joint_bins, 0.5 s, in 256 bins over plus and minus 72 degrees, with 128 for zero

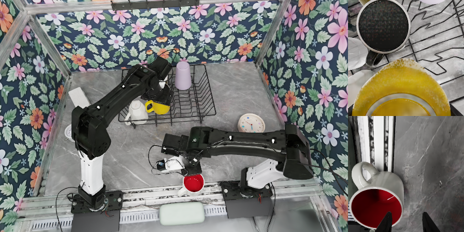R joints 72 81 63 -66 -1 -23, 77 -61 126, 2 10 -99, 99 10 3, 37. L joints -39 115 111 -66 -5 -16, 375 26 178, 32 -13 -94, -38 -93 0, 83. Camera -162 -8 885, 53 -3 -85, -8 -100 -2

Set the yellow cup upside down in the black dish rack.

128 127 128 129 128 129 98 128 128 128 128 128 128 112
